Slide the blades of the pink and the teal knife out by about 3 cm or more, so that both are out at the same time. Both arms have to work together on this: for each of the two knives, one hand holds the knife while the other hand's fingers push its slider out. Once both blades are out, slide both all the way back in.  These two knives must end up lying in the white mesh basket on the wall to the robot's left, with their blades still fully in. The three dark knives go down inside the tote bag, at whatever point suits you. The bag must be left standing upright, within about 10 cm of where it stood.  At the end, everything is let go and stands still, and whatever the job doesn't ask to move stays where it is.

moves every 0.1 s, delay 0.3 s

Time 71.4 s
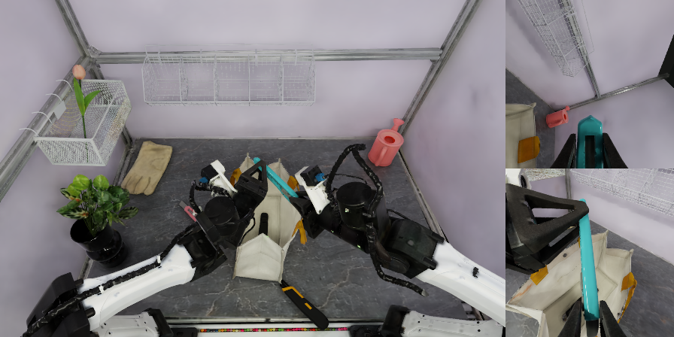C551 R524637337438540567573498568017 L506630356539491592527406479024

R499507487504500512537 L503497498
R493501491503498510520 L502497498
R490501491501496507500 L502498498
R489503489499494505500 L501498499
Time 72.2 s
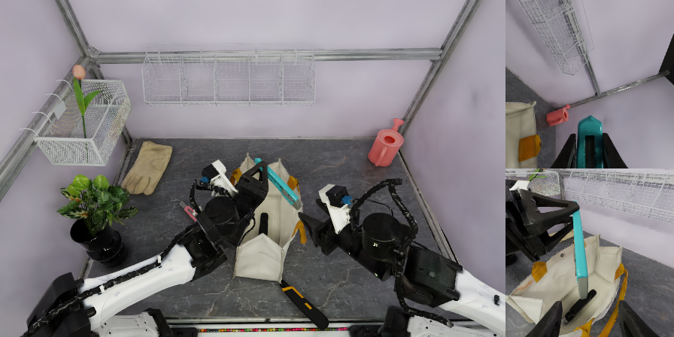C551 R530638333439527574577501564053 L507630356540490591527406478024

R494506491498495501500
R496503495498497501500
R498500497
R498500499
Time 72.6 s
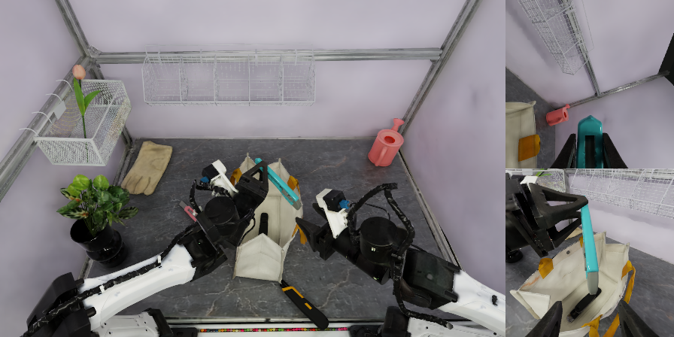C551 R528640330436528571575502566053 L507630356540490591527406478024

hold
hold
hold
R515515486494498495515 L479490505498493508490
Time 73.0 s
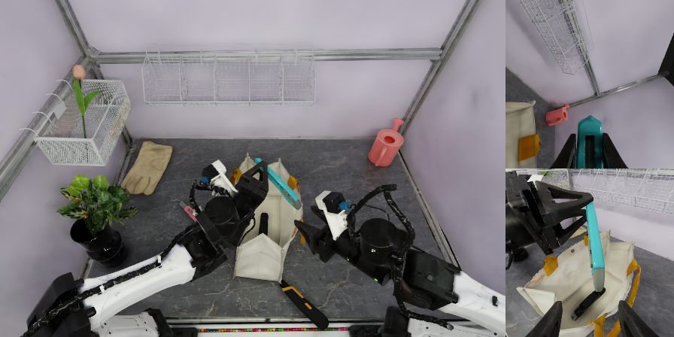C551 R528641329434528569573504568053 L507630356540490591527406478024

R529530472487496491515 L458482510496487515490
R534552457480494486508 L442476521493482524490
R531571450476492482500 L437475529492479530490
R526589449474492477500 L440487533487479536490
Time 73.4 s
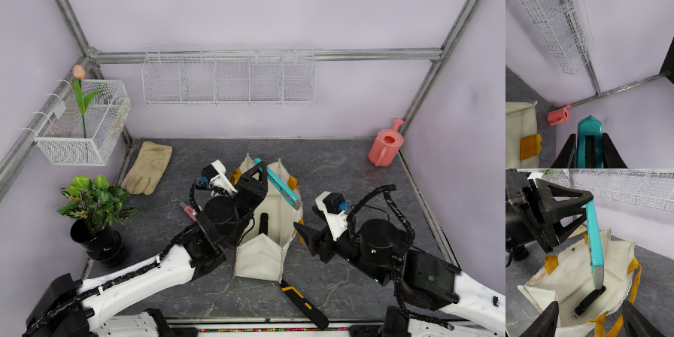C551 R529641328433530568572505569063 L505629357539492592529407480024

R527598451474493473500 L442502534482479541490
R530595455477495471500 L441507531478480543490
R531589460479497470500 L437506526476481543490
R514584477483503469500 L432501518475482542490
